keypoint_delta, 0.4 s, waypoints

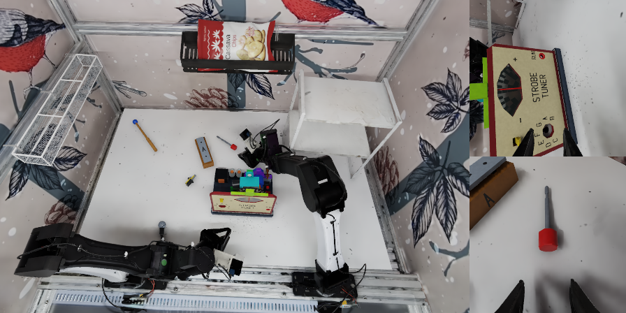R 40 906 599, -60 62 51, 67 4 74, 43. L -25 808 227, 62 48 62, -17 85 -50, 26. Camera 932, 0 84 54, 100 0 0

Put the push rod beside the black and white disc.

R496490508491488500494485510 L500500501500497502499504498
